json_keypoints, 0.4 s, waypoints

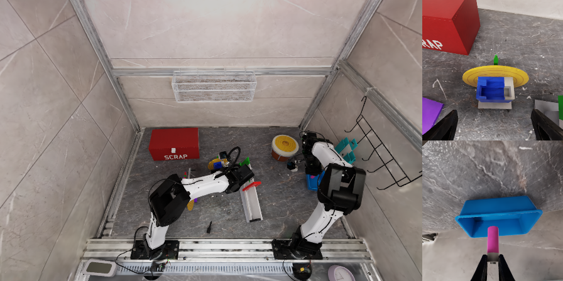R 324 -468 108, -9 -49 -87, 96 -27 6, 14. L 336 8 123, 76 21 -62, 26 -97 -1, 87. Camera -116 60 901, 64 0 -77, 0 -100 0
{"right": {"points": [335.0, -408.8, 211.8, 308.2, -463.2, 106.9, 340.6, -472.4, 108.8]}, "left": {"points": [245.4, -16.3, 197.3, 350.0, -43.2, 122.6, 322.6, 60.0, 123.4]}}

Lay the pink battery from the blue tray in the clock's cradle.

{"right": {"points": [262.4, -348.0, 246.8, 276.5, -375.2, 130.3, 292.0, -386.2, 136.5]}, "left": {"points": [245.4, -16.3, 197.5, 350.1, -43.6, 122.8, 322.5, 60.4, 123.6]}}
